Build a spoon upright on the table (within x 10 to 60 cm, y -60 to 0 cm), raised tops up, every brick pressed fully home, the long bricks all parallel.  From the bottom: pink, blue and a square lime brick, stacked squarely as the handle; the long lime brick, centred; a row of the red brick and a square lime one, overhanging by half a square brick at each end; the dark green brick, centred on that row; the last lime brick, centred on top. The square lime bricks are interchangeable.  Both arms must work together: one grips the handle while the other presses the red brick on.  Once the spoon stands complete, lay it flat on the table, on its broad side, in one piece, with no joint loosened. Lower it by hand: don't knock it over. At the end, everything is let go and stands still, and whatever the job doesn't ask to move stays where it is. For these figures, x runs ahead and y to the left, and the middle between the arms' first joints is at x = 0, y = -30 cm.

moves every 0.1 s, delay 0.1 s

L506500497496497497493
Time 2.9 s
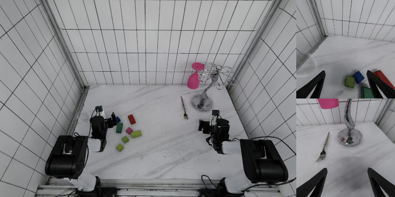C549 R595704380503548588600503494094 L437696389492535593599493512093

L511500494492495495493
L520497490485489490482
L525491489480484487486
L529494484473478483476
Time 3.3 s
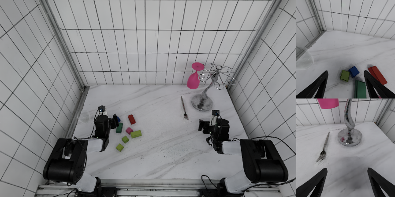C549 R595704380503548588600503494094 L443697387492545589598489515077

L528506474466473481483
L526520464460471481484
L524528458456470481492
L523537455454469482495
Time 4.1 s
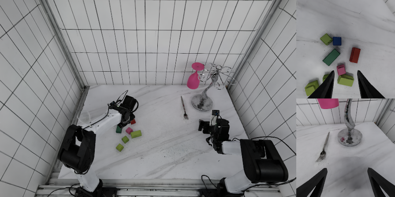C549 R595704380503548588600503494094 L469700378491591540574480564050

L510520472483489495500
L505511479490494498500
L501506486494496500500
L497506489494497501500
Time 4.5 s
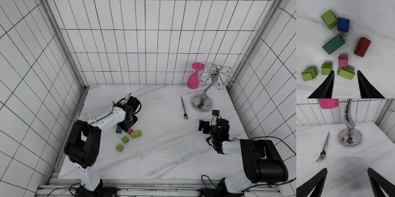C549 R595704380503548588600503494094 L473704373494596526565484574050

L496506490495498502500
L496505490495499503500
L496505490495499503500
L496505491495499503500
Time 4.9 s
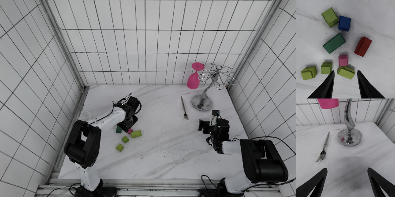C549 R595704380503548588600503494094 L473705372494597525564484575050

L497504494497500502500
L497502497
hold
hold
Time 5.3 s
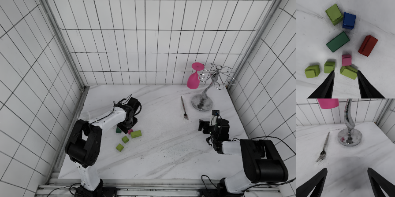C549 R595704380503548588600503494094 L472706370493597521564488576050

hold
L501510505498500501500
L502521510496499502500
L502524510495499503500
L503518510497499502500
L503509509499499501500
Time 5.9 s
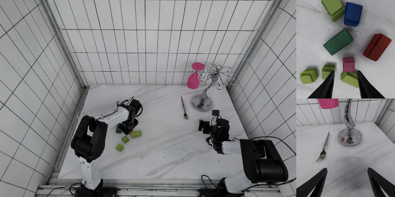C549 R595704380503548588600503494094 L472714370489598514564496576050

L503505510500499500500
L503507510500499501500
L502509507499499501500
L501508507
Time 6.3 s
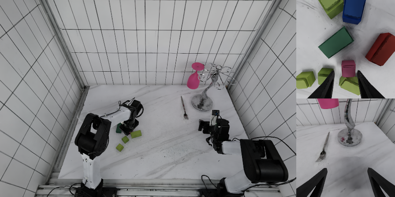C549 R595704380503548588600503494094 L472716371488599512564499576050

L501507507500499501500
L502504508
L502502508
L502499509
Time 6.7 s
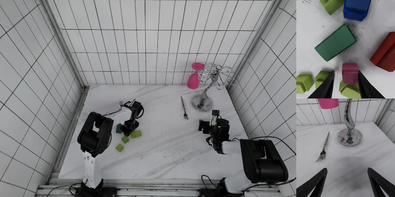C549 R595704380503548588600503494094 L472720370486599508564502576050

L502498509
L502498509
L502498509
L502498508
L501499506
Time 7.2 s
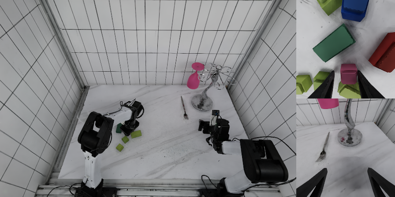C549 R595704380503548588600503494094 L472720371487599510564501577050

L500500503500500500460
L500500501500500500460
L500500500499500500469
L500500499499500500470
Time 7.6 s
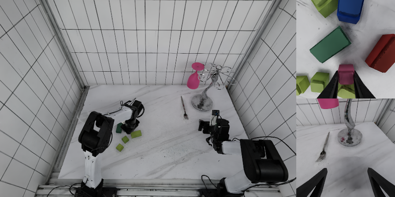C549 R595704380503548588600503494094 L473720373487599511564500577030

L499500499499500500470
R489497502501495501500 L499496498
R478493504502491502500 L500492498
R459487505503482503494 L500485498
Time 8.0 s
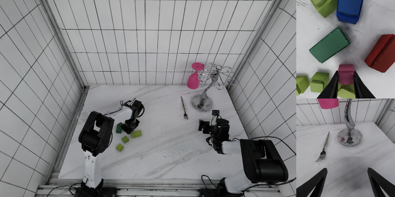C549 R594704380503548588600504495094 L473720373487599511564500577030

R440480507505475504494 L500480498
R424473504507467506491 L499470497
R415468501509463507494 L499460496
R413469492510460507491 L502458482500506500490
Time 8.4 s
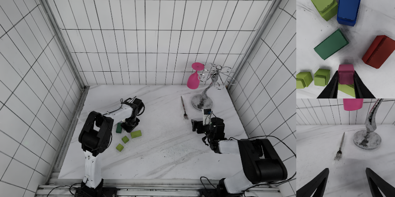C549 R577702381480546587598508518084 L473716373486599509564502577030

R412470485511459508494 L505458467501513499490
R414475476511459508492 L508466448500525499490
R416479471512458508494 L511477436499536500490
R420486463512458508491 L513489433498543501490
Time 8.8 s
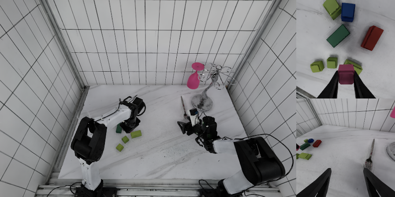C549 R552697377445538574583513555074 L475705364488598513574500568030

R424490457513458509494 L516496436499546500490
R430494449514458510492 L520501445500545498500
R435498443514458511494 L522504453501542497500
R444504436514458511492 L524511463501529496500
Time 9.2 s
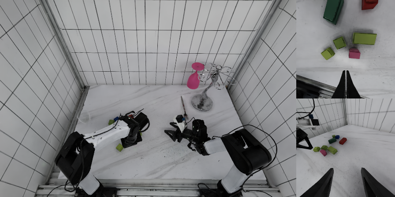C549 R528698364417528548553515584063 L479705343491599515595504529000

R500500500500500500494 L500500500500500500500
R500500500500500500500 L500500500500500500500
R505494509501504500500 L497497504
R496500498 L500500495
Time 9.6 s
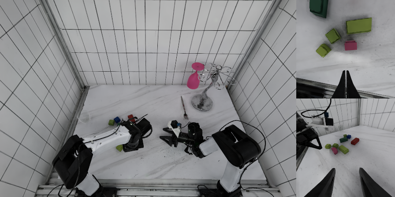C549 R522700358410525536540514591056 L481706339493599515598505518000

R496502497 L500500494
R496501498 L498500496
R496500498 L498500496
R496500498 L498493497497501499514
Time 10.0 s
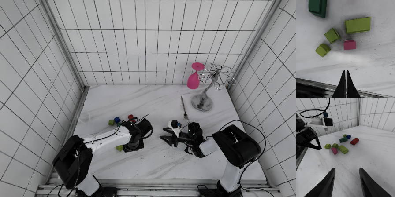C549 R522701358410525536540514591056 L481706339493599516598505517000

R497499499 L499486498495500498513
R498499500 L500476507487498494536
R499498500 L502468517481497491526
R499498500 L500476526475496490521
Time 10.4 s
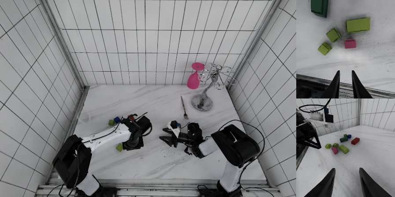C549 R522701358410525536540514591056 L481702341494599511598503519031

R499498500 L499489523470498490508
R499498500 L498504514471500491500
L500511507474501491500
L501512498482502493500
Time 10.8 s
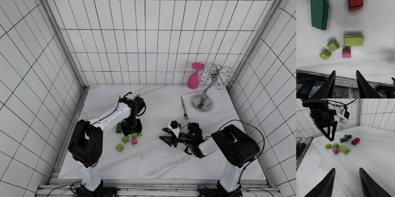C549 R521701358410524535539514591056 L481698353501600491597501525044

L503510495488502494500
L504505493493502496500
L503501495495501497500
L502501496496500497500
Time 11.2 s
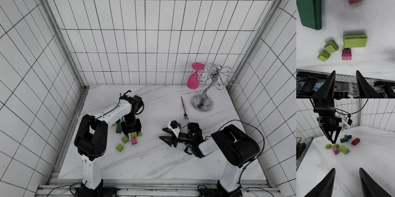C549 R521701358410524535539514591056 L481702354504598479597501524044

L502501496496500498500
L502501496496500498500
L502501496496500498500
L501501497497500498500
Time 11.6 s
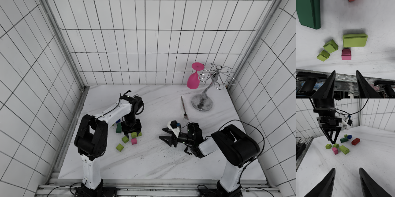C549 R521701358410524535539514591056 L481702354505598479597500523044

hold
hold
hold
hold
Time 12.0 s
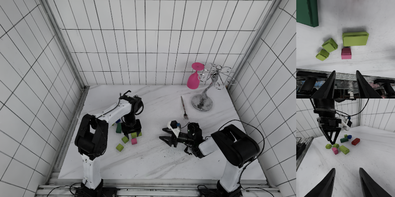C549 R521701358410524535539514591056 L481702353506597476597500523044

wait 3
R500500500500500500494 L499508503
R500500500500500500494 L499516506
L499528505
L500536503
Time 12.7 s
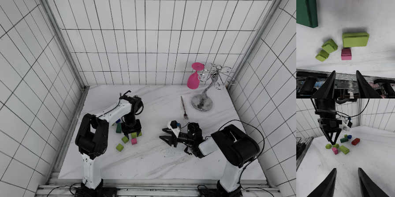C549 R521701358409524535539514591050 L481704354506597475597500524044

L501538499
L502535499
L503528501
L504522501503500499500
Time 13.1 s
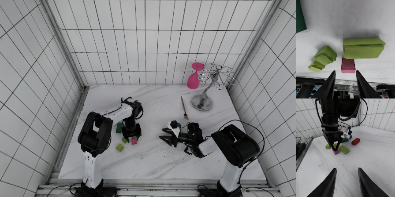C549 R521701358409524535539514591050 L480714352506596474597501524044

L504516501
L503511500
L502508500
L502506499
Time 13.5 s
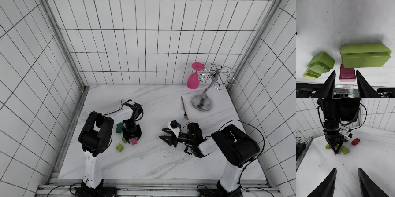C549 R521701358409524535539514591050 L481717353507597475597499524044

L501506498500500501460
L501506497500500501460
L500505498500500501470
L500505498500500501470
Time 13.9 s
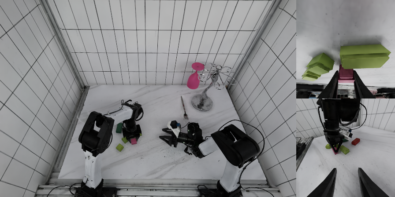C549 R521701358409524535539514591050 L481718353507597476597499524030

L500505498500500501470
L500497498
L500490498
L500478498
L501465498
L502463495506508496490
L504465494514516491490
L504470490519524487490
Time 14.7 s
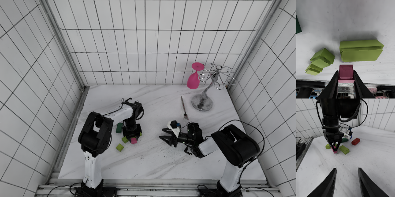C549 R521701358409524535539514591050 L481714352507597476598498521030

L506475493523528485490
L509479498525530484490
L511481501526531483490
L514481502527531482490
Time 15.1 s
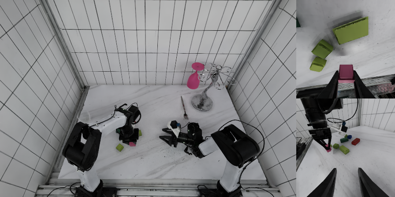C549 R521701358409524535539514591050 L480709346514598489599486496030

L515481503527532482490
L516481502528532481490
L517481502528532481490
L518481501528533481490
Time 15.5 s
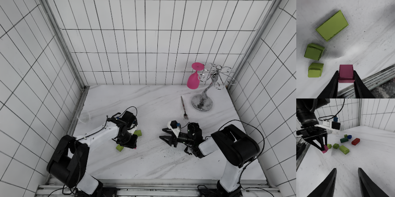C549 R521701358409524535539514591050 L481708341527596501590475465030

L519480502529533480490
L519481502530533480490
L517481502530532480490
R497501497500498500500 L518481502530532480490
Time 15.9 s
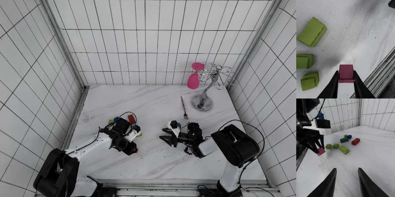C549 R521701358409524535539514591050 L483709336544590508571471436030

R494502494501496501500 L518481502531533479490
R488504487502492502500 L518482501531533479490
R484506482503489503500 L518482500531534479490
R482507477504485504500 L519481500532534478490
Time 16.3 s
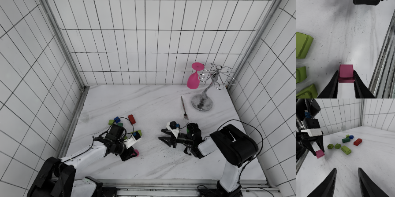C549 R519701355408523531535514593050 L484710333560579509545476414030

R481506474506483505500 L519481499533534478490
R482504472508482506500 L517483499528527481490
R483504469508482506500 L515484499522520485490
R485503467509481507500 L513484502516513489490
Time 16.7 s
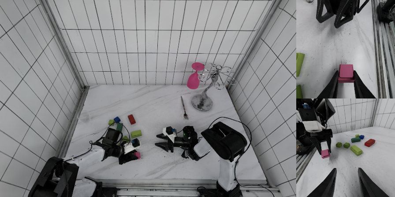C549 R513704348403519516519513597050 L487711329574567505518488402030

R487504466509481507500 L511485504513508492490
R490504468508483506500 L509494505510505493490
R492503470507485506500 L507502504508504494490
R495502477506488505500 L506507505507503495490
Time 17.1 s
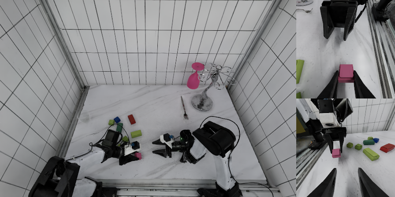C549 R508706338401513499500507600050 L488712329577564505512494401030

R497503481505490504500 L507507508508503494490
R499503488504494502500 L508502511509503494490
R500502493503497501500 L508500512509503494490
R501503496 L506496510509503495490
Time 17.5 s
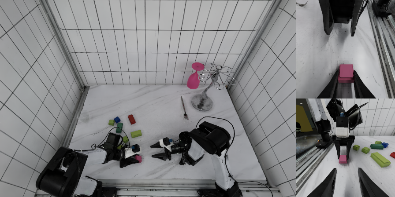C549 R507706333401510490491503600050 L488717328577563504511493401030

R502504497 L504495507507502497490
R501505497 L502495505505502498490
R502505497 L502495504505501498490
R502505498 L502495505504501498490
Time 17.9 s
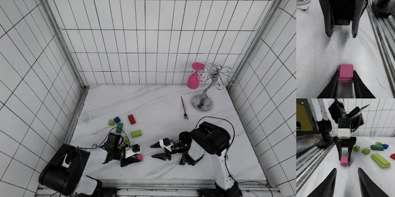C549 R506706333401509490490501599050 L489718329579561505509496401030

R502505498 L502495504504501499490
R501504498 L502495504504501499490
R501503498 L502495504503501499490
R501502499 L502495504503501499490
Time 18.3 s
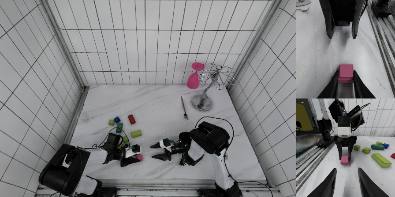C549 R507707333401509490490501599050 L489718329579561505509497400030

L502495504
L502495504
L502495504
L502495504
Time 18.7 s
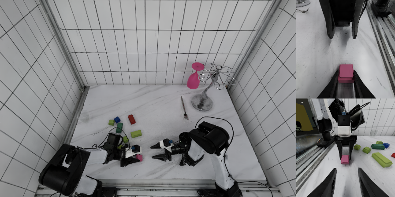C549 R507707332401510490490501599050 L489718329579561505508498400030

L502496503
L501497502
hold
hold
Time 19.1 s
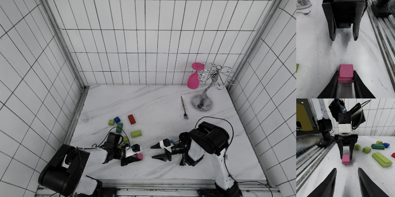C549 R507707332401510490490501599050 L490717330580560506508499400030

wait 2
L500501499
L500503499
L500503499
L500504499
L500504498499500500515
L500505497499500500516
L500505497498500500514
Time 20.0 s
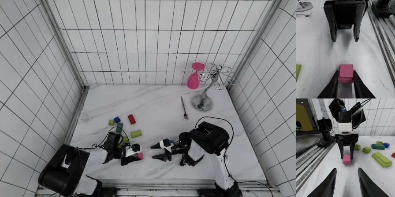C549 R507707332401510490490501599050 L490716331580560507508501400037

L499506496
L499506496
L499504496
L494495495
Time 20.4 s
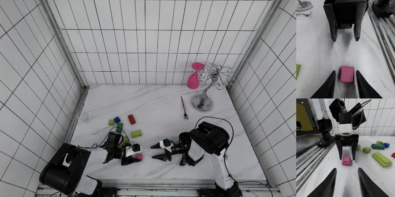C549 R507707332401510490490501599050 L490717331580560507508501400044

L490486495
L482473495
L478464496
L478462494
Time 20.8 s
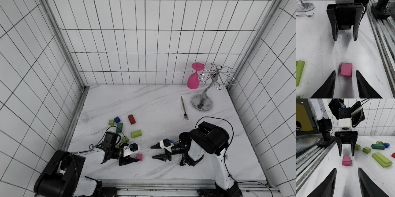C549 R507707332401510490490501599050 L487712331580559509510501401044

L479465489496503501500
L486480484494503501500
L492491484494503501500
L498498486495503501500
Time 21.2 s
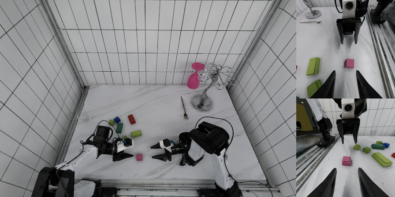C549 R507707332401510490490501599050 L481702332580559510510502401044

L499497492497502500500
L499496496
L499495498
L499495500
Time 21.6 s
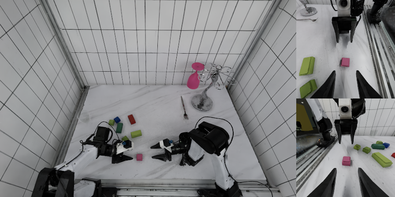C549 R507707332401510490490501599050 L481703329580560506508498400044

L500495502
L500497501
hold
hold
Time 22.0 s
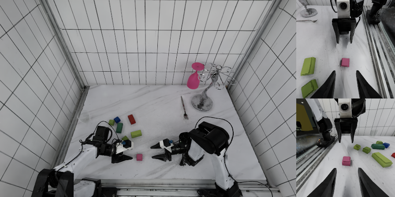C549 R507707332401510490490501599050 L480702329580559506508499400044

hold
hold
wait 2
L496500511499497504500
L491499520498495507500
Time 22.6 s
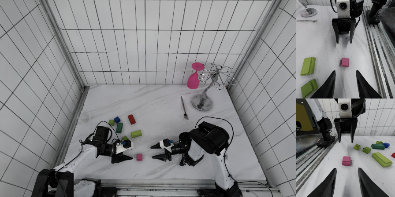C549 R507707332401510490490501599050 L480701329580560506508499400044

L482500539496490513500
L475504550493485519500
L468508561490481525500
L463511566488479528500
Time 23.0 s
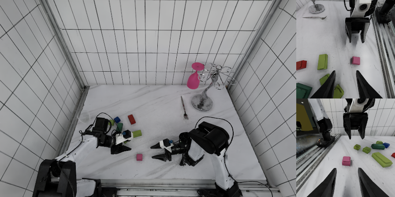C549 R507707332401510490490501599050 L477698342574566512516500401044

L458515570487477531500
L455519569486475532500
L454523566486474533500
L453525565486474533500
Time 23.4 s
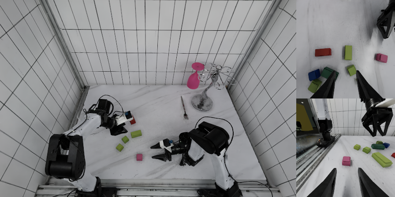C549 R507707332401510490490501599050 L468698368551584519535500406044

L456528556487476530500
L460530547488479527500
L468530530490485520500
L474528520492490514500
